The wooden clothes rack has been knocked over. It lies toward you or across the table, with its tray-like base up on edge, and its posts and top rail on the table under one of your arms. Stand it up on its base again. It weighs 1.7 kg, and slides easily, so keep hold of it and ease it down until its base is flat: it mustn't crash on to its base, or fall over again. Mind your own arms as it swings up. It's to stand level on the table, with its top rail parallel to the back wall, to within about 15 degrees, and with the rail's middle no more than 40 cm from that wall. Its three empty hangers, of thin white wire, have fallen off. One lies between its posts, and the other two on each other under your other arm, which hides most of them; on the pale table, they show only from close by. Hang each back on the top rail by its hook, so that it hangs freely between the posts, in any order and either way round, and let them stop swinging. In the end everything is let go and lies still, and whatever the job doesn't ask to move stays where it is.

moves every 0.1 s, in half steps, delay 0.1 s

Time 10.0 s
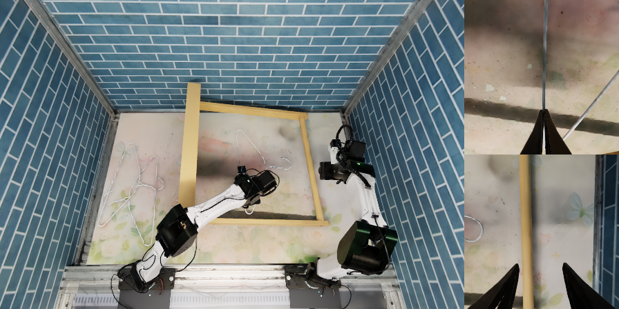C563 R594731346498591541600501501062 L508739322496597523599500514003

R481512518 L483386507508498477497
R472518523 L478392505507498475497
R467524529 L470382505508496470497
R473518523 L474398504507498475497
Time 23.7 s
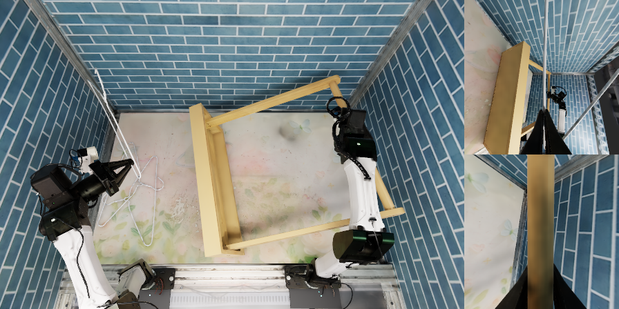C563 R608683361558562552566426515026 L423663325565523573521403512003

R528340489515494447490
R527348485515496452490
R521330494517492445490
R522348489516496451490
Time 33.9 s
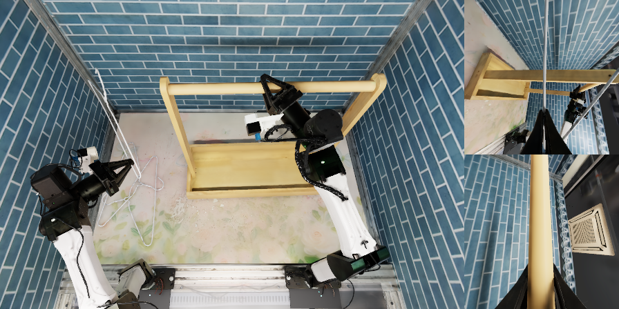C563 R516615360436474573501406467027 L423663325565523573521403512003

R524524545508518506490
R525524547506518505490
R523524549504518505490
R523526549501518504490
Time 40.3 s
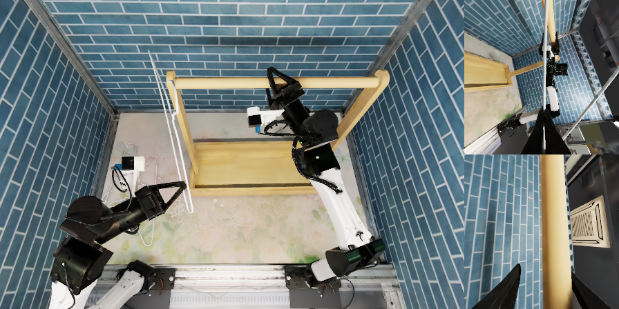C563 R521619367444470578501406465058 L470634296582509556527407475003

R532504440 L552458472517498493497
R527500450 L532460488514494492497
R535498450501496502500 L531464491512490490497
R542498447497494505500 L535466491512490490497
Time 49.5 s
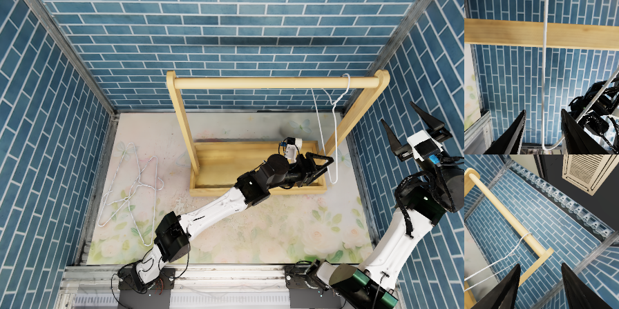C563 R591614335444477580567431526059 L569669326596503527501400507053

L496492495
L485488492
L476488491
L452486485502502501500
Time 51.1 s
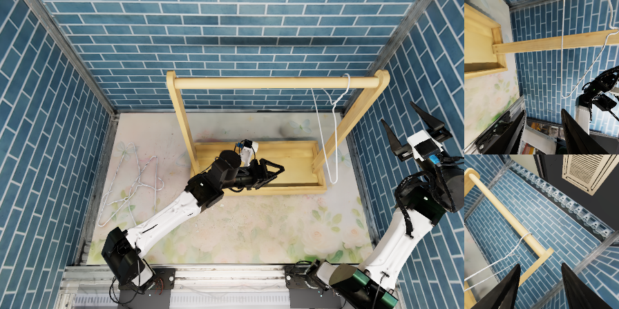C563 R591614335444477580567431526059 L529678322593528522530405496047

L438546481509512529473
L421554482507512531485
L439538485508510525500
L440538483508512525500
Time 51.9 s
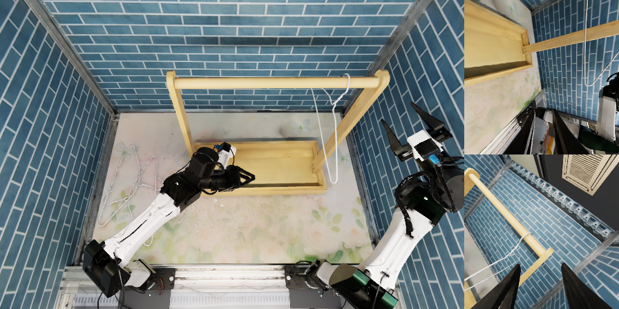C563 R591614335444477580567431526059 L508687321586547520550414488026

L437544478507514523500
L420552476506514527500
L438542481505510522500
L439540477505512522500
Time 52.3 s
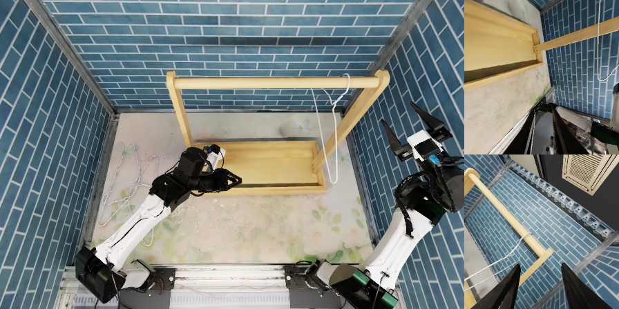C563 R591614335444477580567431526058 L498692321582554520557419484026

L436542476503514524500
L420550476504514526500
L439540479503512522500
L437542473503514522500
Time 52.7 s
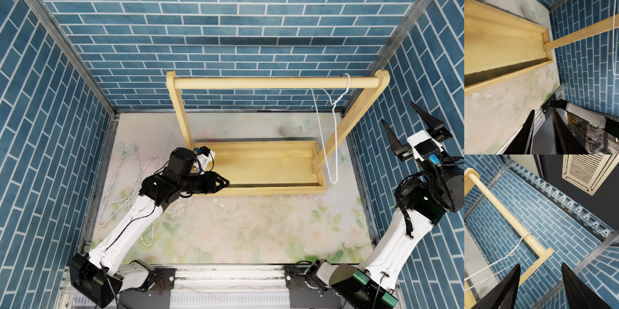C563 R591614335444477580567431526058 L487697319576562520565427479026

L434542474503516522500
L417548475501514525500
L439538477500512521500
L441538472500514521500
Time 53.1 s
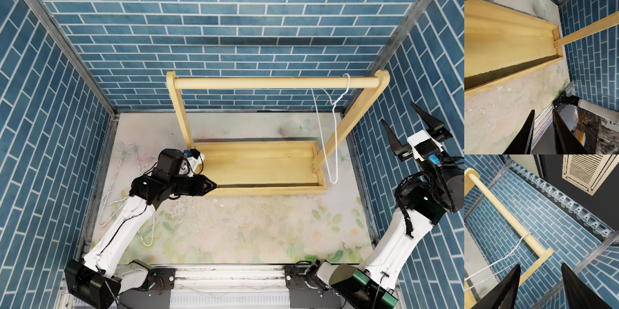C563 R591614335444477580567431526058 L477702319571568520571434475026

L436540474500516521500
L417548475501514525500
L437538478500512521500
L437538473500514521500
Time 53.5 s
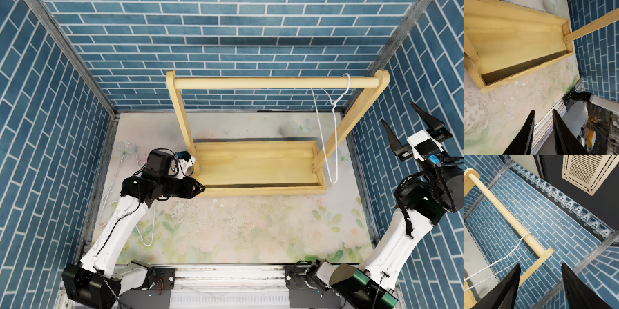C563 R591614335444477580567431526058 L467706319566573520575440472026

L432538475501516523500
L415544476499514525500
L437538478498512521500
L437538473498514521500
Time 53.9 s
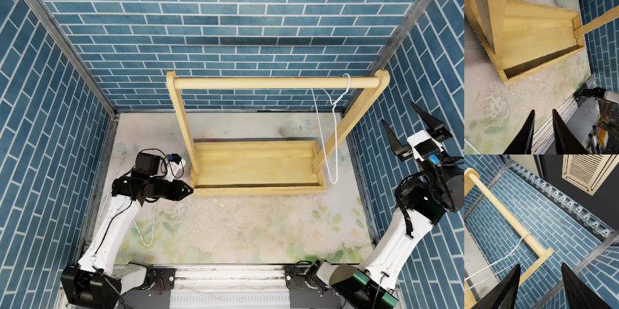C563 R591614335444477580567431526058 L456710318559578520579448469026

L431538473498516521500
L415542474497514526500
L438532475496512520500
L441534472494516521500
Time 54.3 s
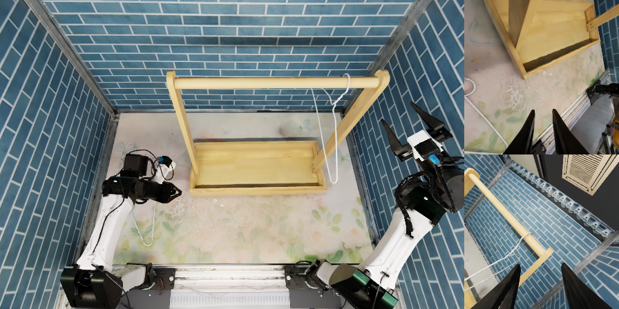C563 R591614335445477580567431526058 L445714318552582522583456465026

L433536472494516521500
L417544473494514523500
L437540473491512517500
L441540470489516518500
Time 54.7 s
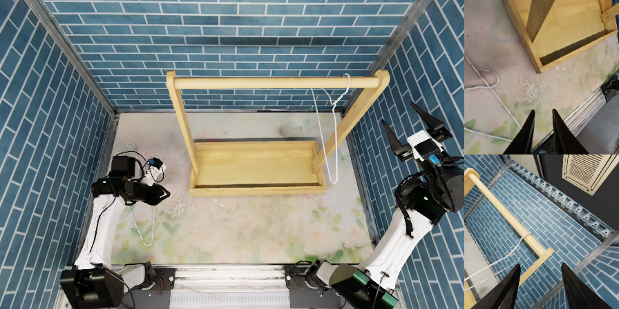C563 R591614335445477580567431526058 L434717317545586523586465462026

L435540472489518518500
L418544473489516520500
L441538472488514516500
L445536471488516516500
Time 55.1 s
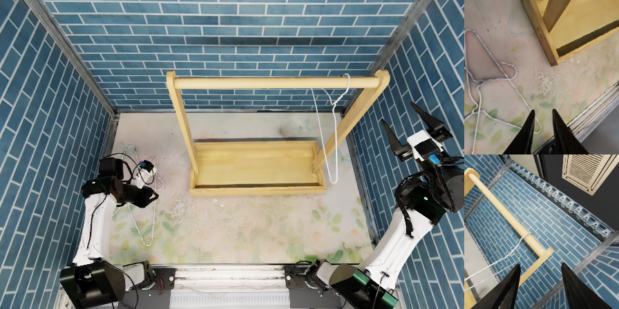C563 R591614335445477580567431526058 L422721317537590524587475457026

L439538471488518516500
L422542470486516517500
L443536469485514513500
L447534470487516512500
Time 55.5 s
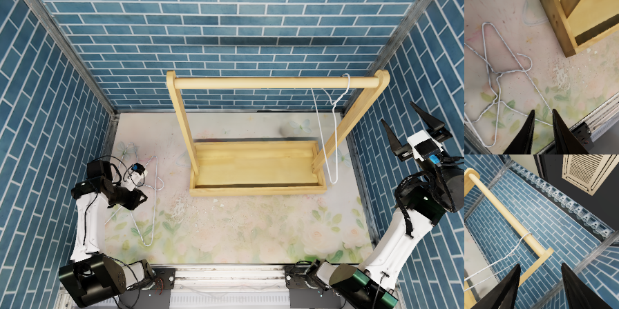C563 R591614335445477580567431526058 L411724316529593523588483455026

L441532470490518514500
L424538471488516514500
L444534473486514510500
L447532477489516512500
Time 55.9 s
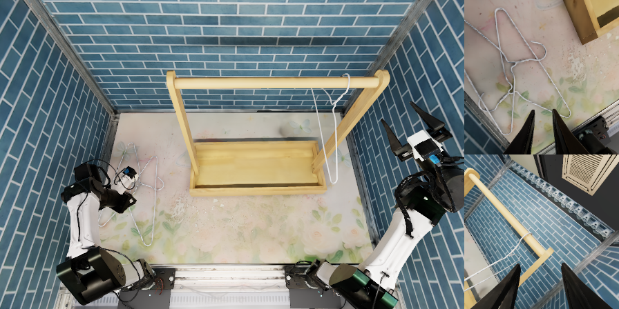C563 R591614335445477580567431526058 L400727314523595522587489452026

L441528478491518513500
L430530477491516513500
L445528477490512509500
L455522482492514507500
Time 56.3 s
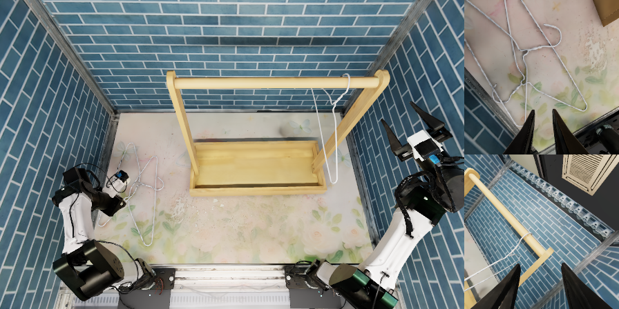C563 R591614335445477580567431526058 L390731312517596521586496449026

L464518486492514507500
L466518485491512505500
L471516486491510505500
L476512489492510502500
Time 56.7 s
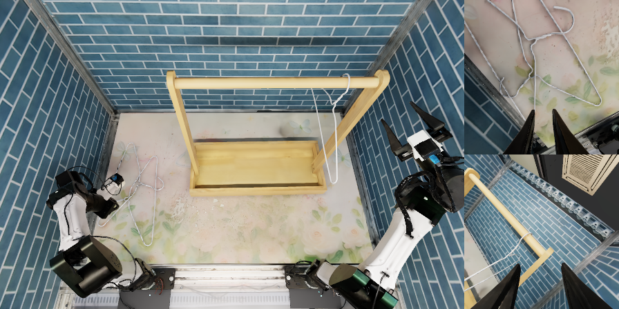C563 R591614335445477580567431526058 L384733311513597521584501446026

L480510489492508500500
L483510491492508500500
L484510490492506500500
L486508490491506499500
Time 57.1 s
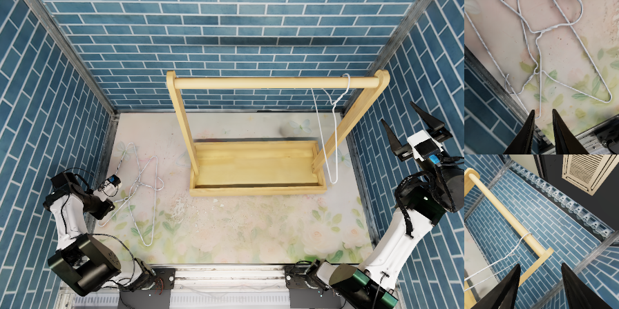C563 R591614335445477580567431526058 L380733311510597521583504444026

L486510490491506499500
L493508490491504497500
L499508490493504496500
L503506491492504494500
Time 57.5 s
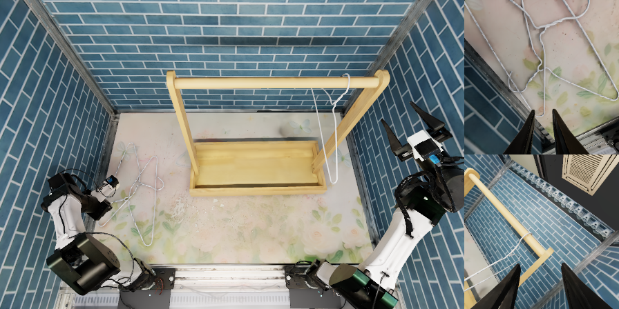C563 R591614335445477580567431526058 L378734311509597521582505443026

L504506493492504494500
L506506492490502495500
L506506492490502495500
L506504492492502494500
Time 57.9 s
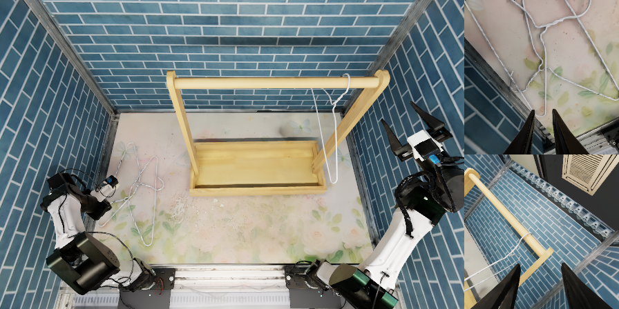C563 R591614335445477580567431526058 L378734311509597521582505443026

L508502491494502495500
L508502491495502497500
L505500494
hold
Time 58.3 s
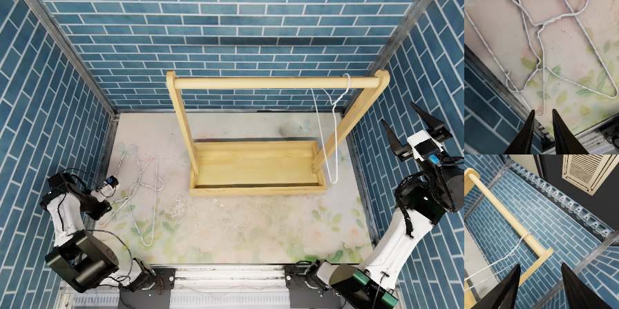C563 R591614335445477580567431526058 L378734310510598518581502442026

hold
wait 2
L501514504
L504526505
L507556508
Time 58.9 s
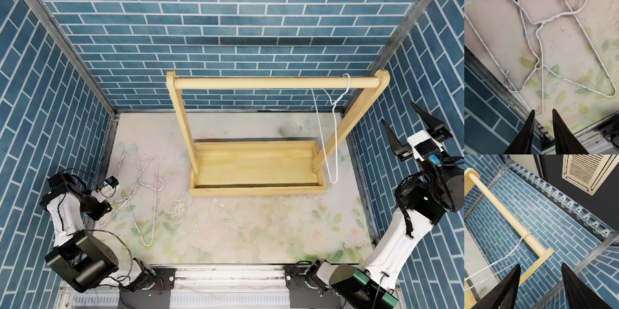C563 R591614335445477580567431526058 L378736310510598518581502442026

L512582511
L512576511
L507576517
L503576522507496502500
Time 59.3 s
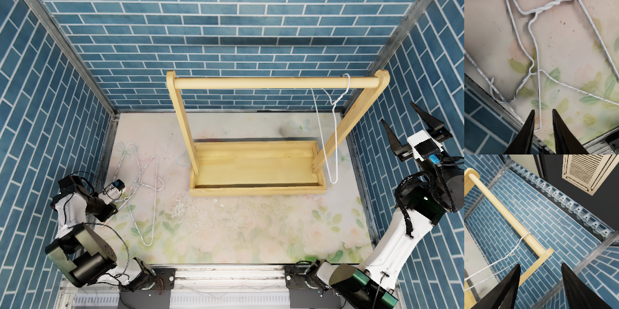C563 R591614335445477580567431526058 L380746311512598516580500441026

L503576518505496503500
L505568515
L503544516505496503500
L500530515505496503500
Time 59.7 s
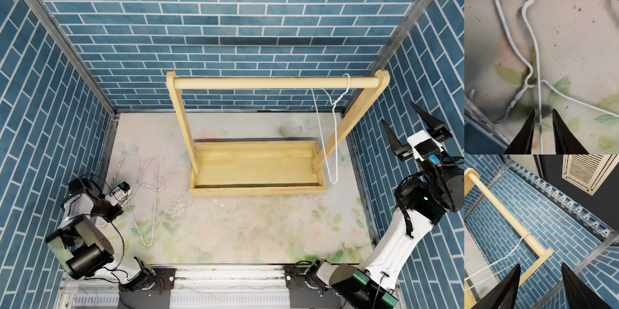C563 R591614335445477580567431526058 L381755312512598516581499441026

L502522508
L502522508
L502522508504498501474
L502522508504498501474
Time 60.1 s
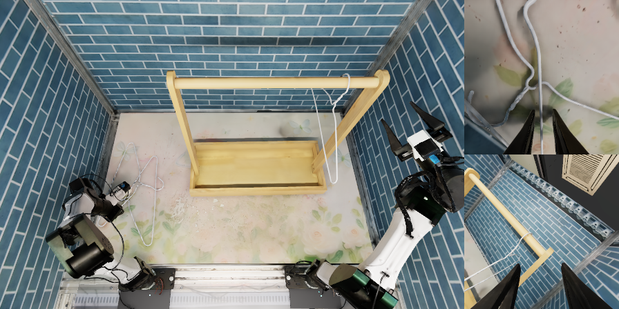C563 R591614335445477580567431526058 L380755313510598517581502442010

L509522501501498498490
L513520496499500496491
L513520496499500496491
L513520496499500496491
L513512496
L513502496
L513472496
L513442496
L510406499
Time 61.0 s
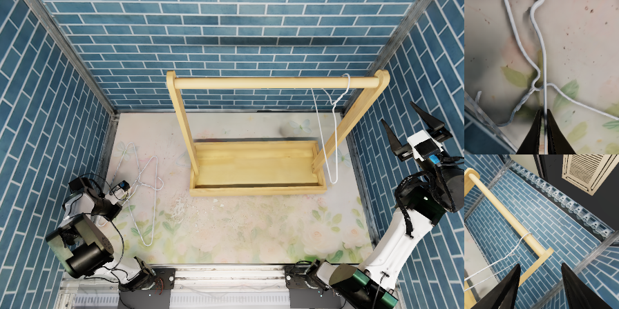C563 R591614335445477580567431526058 L381753313511598516581500441009

L506378500
L506386498
L512410490
L516448485
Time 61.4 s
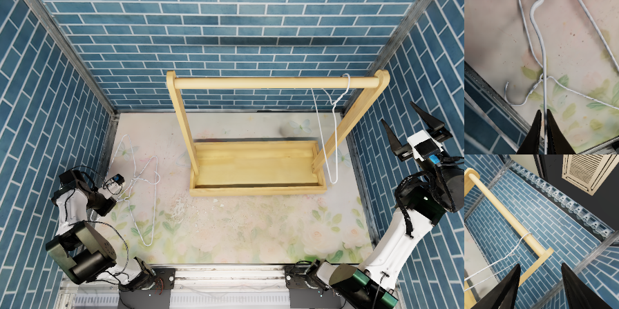C563 R591614335445477580567431526058 L379739315510598518581503441009

L516470485
L512476490
L508476498
L504476501
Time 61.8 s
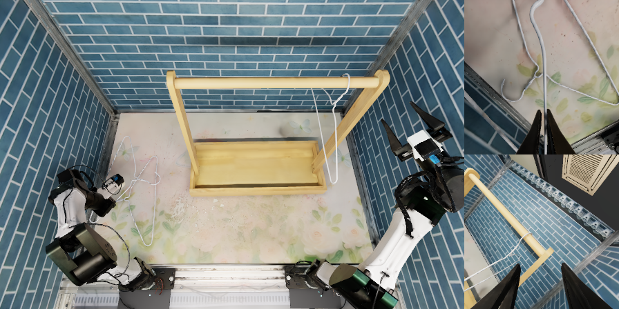C563 R591614335445477580567431526058 L381739313512598515581499441009

L502476501507498502491
L503478503507498502491
L501482504
L501492504
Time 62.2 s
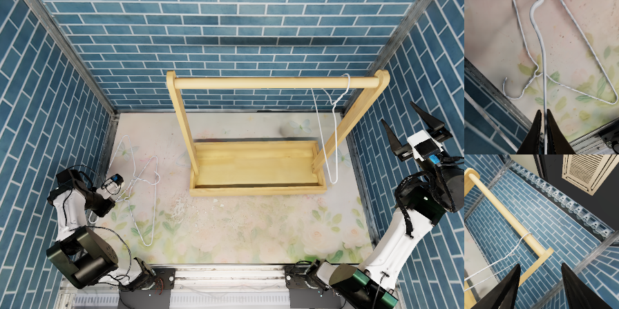C563 R591614335445477580567431526058 L381736313510598518581502442009

hold
hold
hold
hold
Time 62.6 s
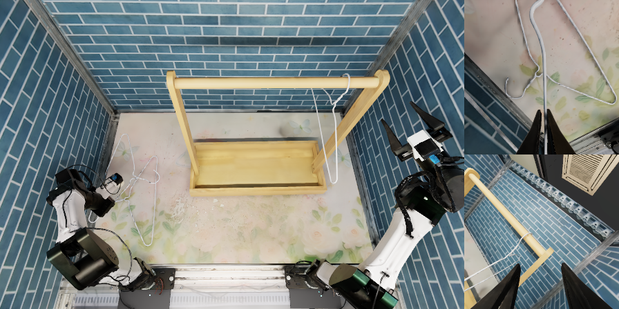C563 R591614335445477580567431526058 L381736313511598518581502442009

hold
L511498496498498499491
L523494493497498497491
L549486483494494494491
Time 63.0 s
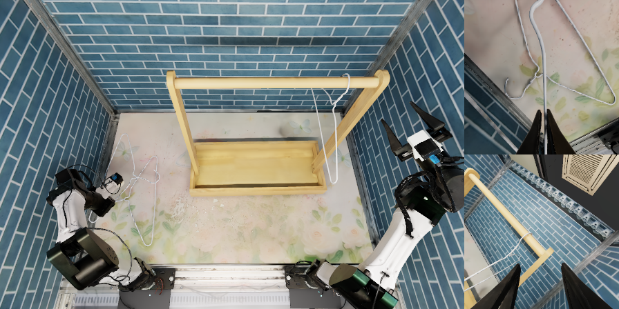C563 R591614335445477580567431526058 L383735313511598518582501442009

L572480474493490490491
L565484472491490490491
L571488464488488487491
L574492461485486486491
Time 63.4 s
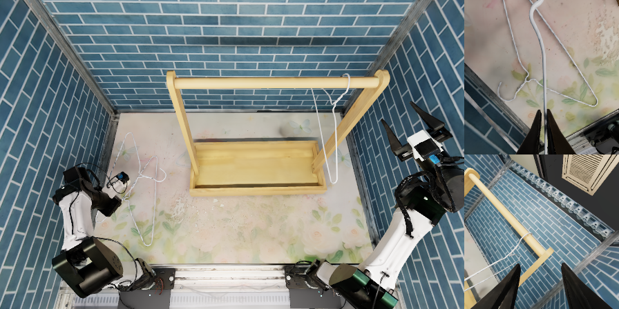C563 R591614335445477580567431526058 L392731311514598517584498445009

L587490455485484484491
L568492463488486487491
L566490461488486487492
L569490460485484486491
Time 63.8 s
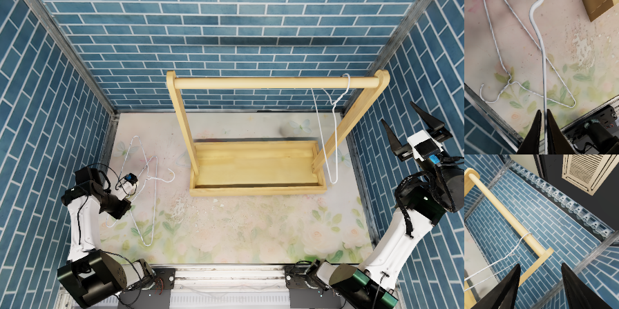C563 R591614335445477580567431526058 L403727308518597515586492450009

L582488454483484484492
L566492461486486488491
L562490458486486488492
L566490457485484486492
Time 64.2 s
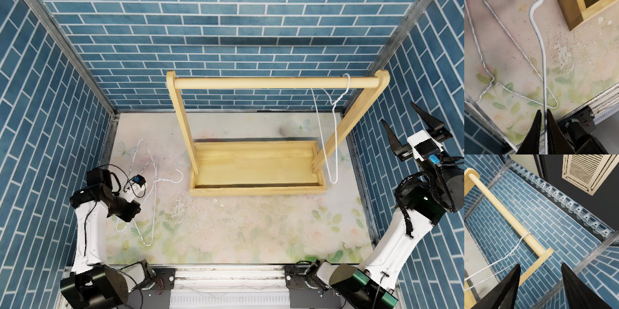C563 R591614335445477580567431526058 L413724304523597513587486453009

L579486451483484484492
L561492460486486488492
L558490457483484486492
L562490456483484486492
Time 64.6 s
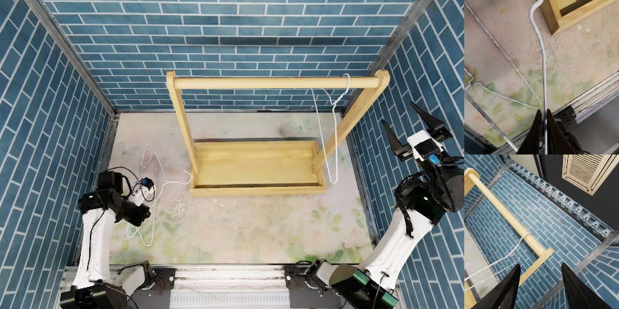C563 R591614335445477580567431526058 L423720299528595511588479458009

L573486451483484484492
L557490460486486488492
L552488459484484488492
L556486458481484487492
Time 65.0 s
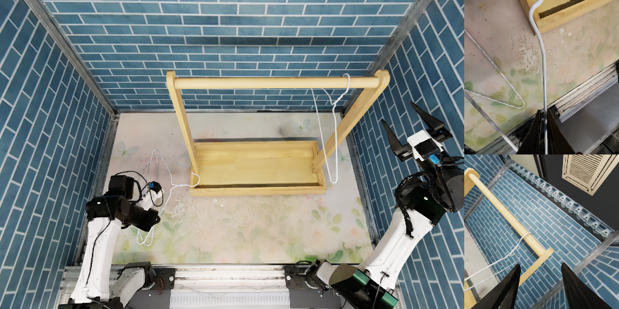C563 R591614335445477580567431526058 L435716293535593508588470464009

L569480452483484484492
L551484461486486488492
L550480464488484487492
L552476465485484486492
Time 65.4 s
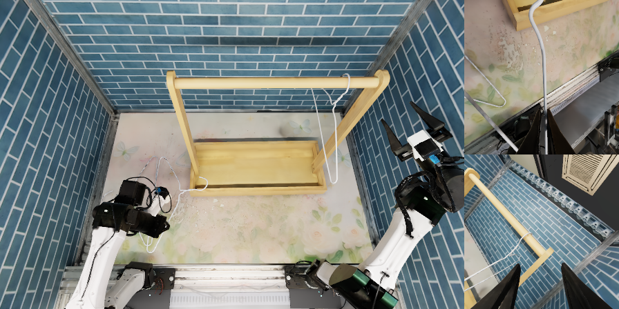C563 R591614335445477580567431526058 L444712286542591504587461469009

L566468461487486483492
L548472473490486486492
L560456469488484483492
L577444464487482477492
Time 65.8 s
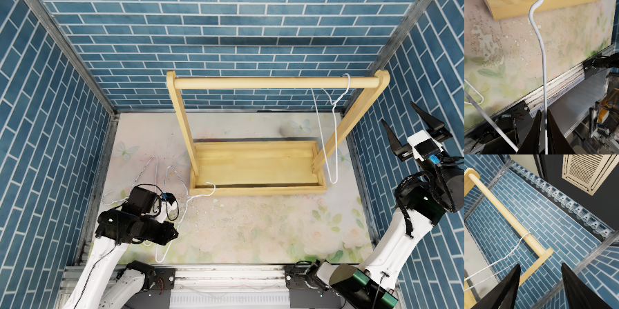C563 R591614335445477580567431526058 L454707279549587500584453475009

L598424459487484471492
L607414465489482466492
L610408489491478463492
L615406507494478460492
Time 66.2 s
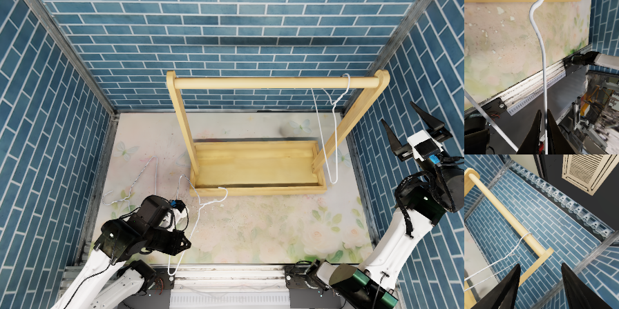C563 R591614335445477580567431526058 L467696270560580495577441477009

L621404528498478459492
L628404542504480459492
L633404558510482457492
L634404570516482457492
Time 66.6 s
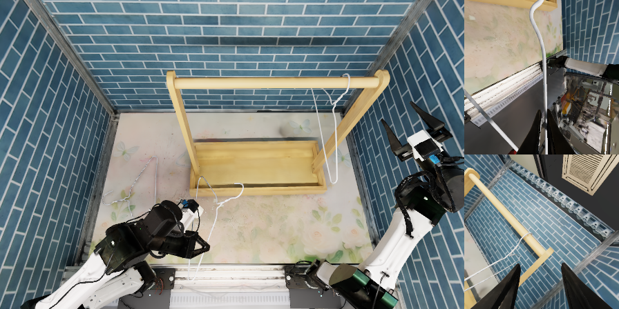C563 R591614335445477580567431526058 L484683270574567495566427483009

L635404580521482458492
L634398582526484456492
L633394585530484453492
L631396587532484453492
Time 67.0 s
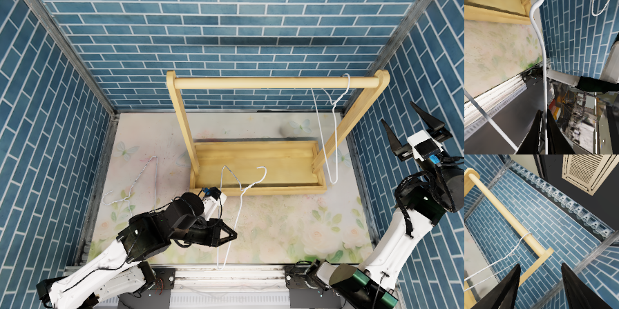C563 R591614335445477580567431526058 L505671279585553502552417481009

L619406581531486457492
L606412574529486460492
L594416569528486462492
L567430555524488468492
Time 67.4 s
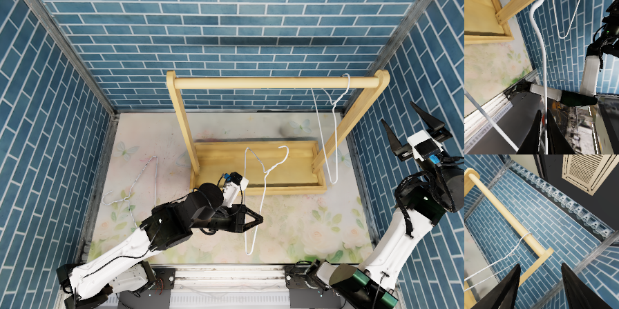C563 R591614335445477580567431526058 L520663287591540508541412476009

L567432555524488468492
L571432556526488467492
L584426562527488465492
L569438554522488470492
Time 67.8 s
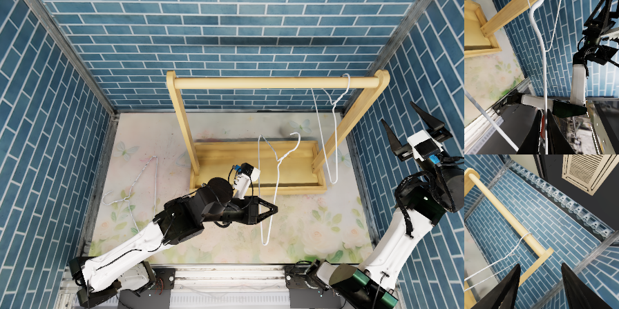C563 R591614335445477580567431526058 L528657291594531511533410471009

L566438553524488470492
L569432554526486467492
L576426556527486465492
L564436552524488468492
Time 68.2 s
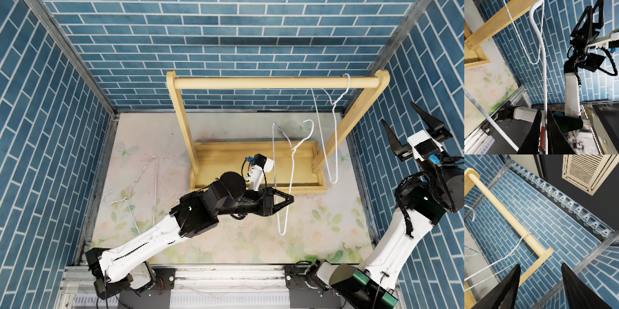C563 R591614335445477580567431526058 L537652296597521515525409466009

L554444546520488471492
L546446542521488473492
L544444541521488473492
L539450538520488475492
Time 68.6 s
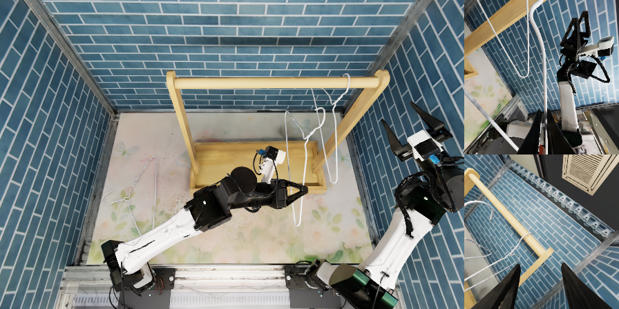C563 R591614335445477580567431526058 L545648301598512517517409462009

L533458534516488478492
L528464529515490481492
L525466528515490481492
L525466528515490481492
